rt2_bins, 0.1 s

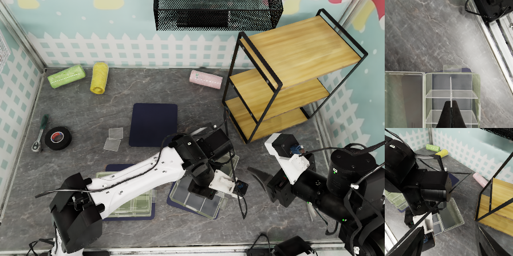R 190 -181 351, 65 56 -51, 69 -72 10, 64. L 188 -102 123, -17 -38 -91, -91 42 -1, 1. Camera -5 -3 863, 47 -5 -88, -2 -100 4

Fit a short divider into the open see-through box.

0 128 128 128 128 128 128 78 128 128 128 128 128 128 255
